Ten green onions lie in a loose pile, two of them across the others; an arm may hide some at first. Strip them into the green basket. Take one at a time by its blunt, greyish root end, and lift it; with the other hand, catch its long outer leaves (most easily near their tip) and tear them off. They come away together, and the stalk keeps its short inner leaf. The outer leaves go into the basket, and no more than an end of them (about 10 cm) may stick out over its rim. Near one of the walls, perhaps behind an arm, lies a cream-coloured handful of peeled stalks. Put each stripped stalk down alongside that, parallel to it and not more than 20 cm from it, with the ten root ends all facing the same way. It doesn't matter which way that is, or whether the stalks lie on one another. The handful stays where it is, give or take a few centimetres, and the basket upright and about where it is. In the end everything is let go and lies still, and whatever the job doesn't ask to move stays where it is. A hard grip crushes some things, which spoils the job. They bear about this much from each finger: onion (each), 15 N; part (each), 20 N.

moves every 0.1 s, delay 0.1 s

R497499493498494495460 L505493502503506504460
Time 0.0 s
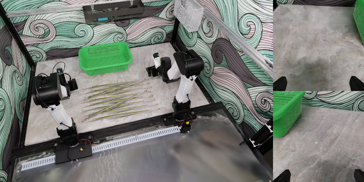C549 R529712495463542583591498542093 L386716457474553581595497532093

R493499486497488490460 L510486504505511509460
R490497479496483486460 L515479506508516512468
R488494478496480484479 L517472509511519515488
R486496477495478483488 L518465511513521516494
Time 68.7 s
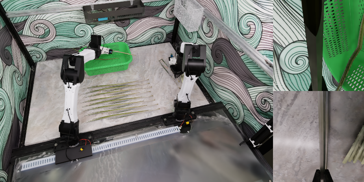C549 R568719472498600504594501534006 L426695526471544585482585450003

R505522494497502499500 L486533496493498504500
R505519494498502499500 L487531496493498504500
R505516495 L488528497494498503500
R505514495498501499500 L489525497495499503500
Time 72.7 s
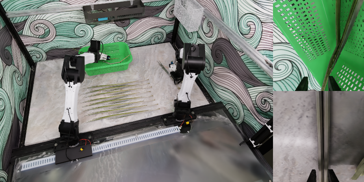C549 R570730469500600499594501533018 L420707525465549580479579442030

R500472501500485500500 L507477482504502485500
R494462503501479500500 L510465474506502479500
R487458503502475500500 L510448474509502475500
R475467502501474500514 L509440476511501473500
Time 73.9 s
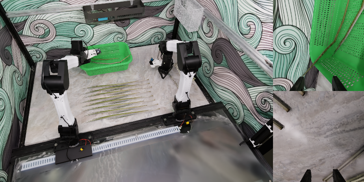C549 R544717474502600498551501586032 L416689496501549587534582454041

R459499508500475500500 L489483465513505472500
R459499507500475500500 L490483464513505472500
R460499507500475499500 L490482463513506472500
R460499507500475499500 L490482463513506472500
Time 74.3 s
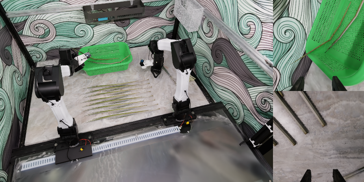C549 R530718477502600499527501596032 L409689484513540591555573460041

R461500506500475499500 L491482464513506473500
R474500503499482500500 L498483475511506480500
R477501502499483500500 L500483477510507483500
R479501501499485499500 L499483478510506485500
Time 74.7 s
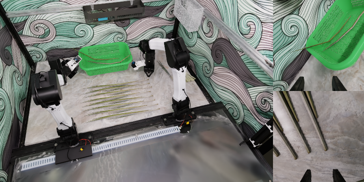C549 R520718479503600499506500600032 L404688475523529593570561464041

R478502502499485500500 L496487476508505485500
R480501500499487500500 L497488480507504488500
R486505499499488500500 L502488488506504492500
R491507499499490500500 L505489493505503496500
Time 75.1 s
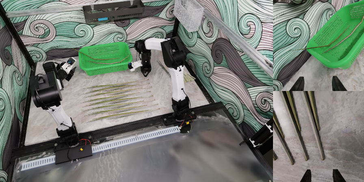C549 R514719480503600499495501600032 L401687470527522594577554466041

R492509499499490500500 L505491495503503498500
R491509500500491500500 L503493495502502499500
R491509500501491501500 L503495495
R491509501501492501500 L502495495
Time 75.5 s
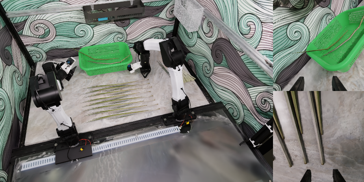C549 R513722480504600498486502599032 L402685469530519594577553465041

R492510501501492501500 L501497496
R494510499500493500500 L500499498
R495508498500495500500
R496506497499497500500
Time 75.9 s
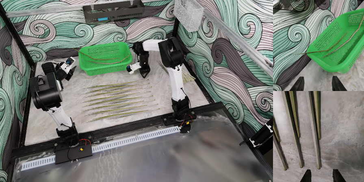C549 R511723481503600500481501598032 L403684469530517594577553465041

R497505496
R497505496
R497505496
R498504496
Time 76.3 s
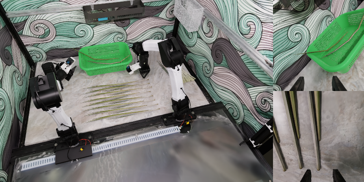C549 R511724481504600500480501598032 L403684468530517594577553465041

R499503497
R499502499
hold
hold
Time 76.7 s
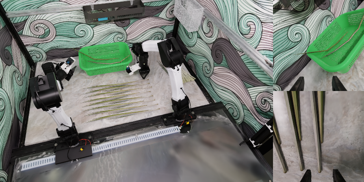C549 R511725480504600499479502598032 L403684468530517594577553465041

hold
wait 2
R500505499500499500500
R500510499500498500500
R501513499500497500500
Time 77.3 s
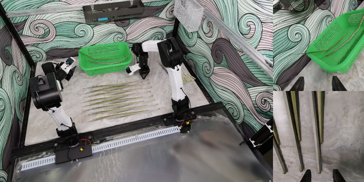C549 R511726480504600499478502598032 L403684468530517594577553465041

R501511500
R500509501
R500508502
R501509501501498500500
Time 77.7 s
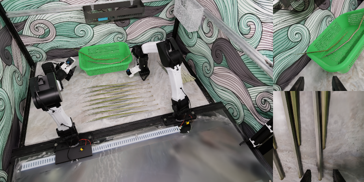C549 R511728480504600499476502597032 L403684468530517594577553465041

R502510500
R502510500
R501508501
R501505502
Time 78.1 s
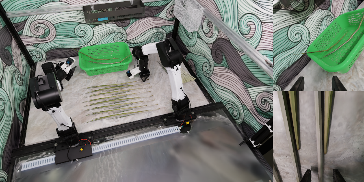C549 R511731479504600499475502597032 L403684468530517594577553465041

R501502501
R502501501
R502501500
R502501500
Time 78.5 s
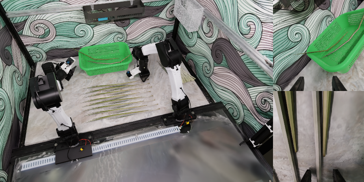C549 R511732479504600500474501597032 L403684468530517594577553465041

R502501500
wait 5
R501500501500500500475
R501500500500499500475
R501500500500499500488
hold
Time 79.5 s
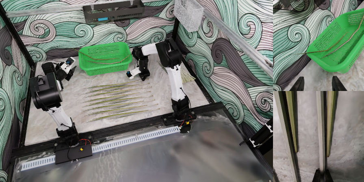C549 R511732479504600500474501597007 L403684468530517594577553465041

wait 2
R500485500500504503500
R500470500500508505500
R499455499500512508500
R497453501501512508500
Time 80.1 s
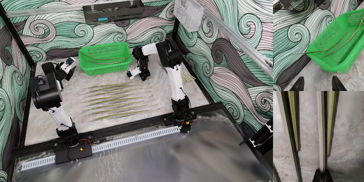C549 R512731479504600498476503597006 L403684468530518594577553465041

R494445502503513511500
R493443499502514511500
R495441495501515512500
R495449496501513510500
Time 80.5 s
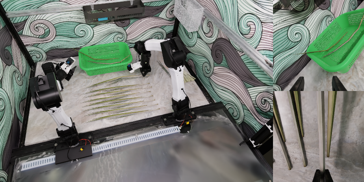C549 R512717480496600500488500599006 L403684468530518594577553465041

R495449492501513511500
R494449487500514511500
R494444484500515512500
R494450488501513511500
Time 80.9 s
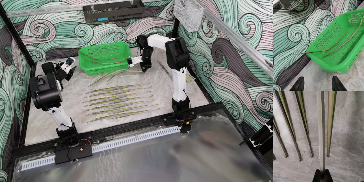C549 R511706477490600501499499600006 L403684468530518594577553465041

R493450484502513512500 L513499501
R492451480501514512500 L525498503
R492448475501515513500 L535496504
R492455479501513511500 L529492503
